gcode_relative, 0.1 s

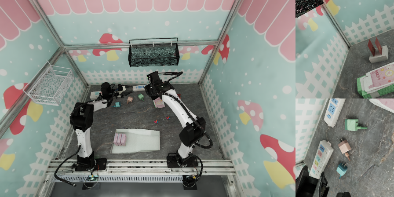R 394 -103 270, 57 28 -77, -63 -46 -63, 0. L 478 33 213, 22 -97 1, -83 -20 -53, 34. Camera -152 -93 922, 60 0 -80, -3 -100 -2

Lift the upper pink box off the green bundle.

T1 G91 G1 X0.5 Y0.7 Z0.9 A-5.0 B-2.0 C8.0 S0.4
T2 G91 G1 X0.0 Y0.0 Z0.0 A0.0 B0.0 C0.0 S33.9
